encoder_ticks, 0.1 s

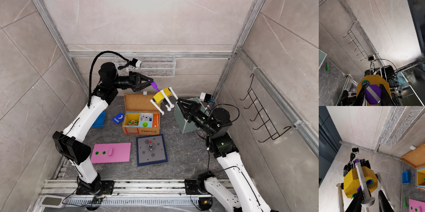R joints 17 49 59 -5 -25 77, 268 -150 458, 74 67 8, 22 -14 -96, 24. L joints -23 103 112 -4 67 -66, 352 -12 508, -1 -100 4, -48 4 88, 19. Camera -131 -48 905, 65 -1 -76, 0 -100 1
2244,2606,2718,1993,1763,2927,24,1790,3215,3323,2007,2809,1296,19

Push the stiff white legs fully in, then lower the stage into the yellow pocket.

2240,2607,2725,1990,1758,2921,18,1791,3217,3331,2004,2814,1297,0
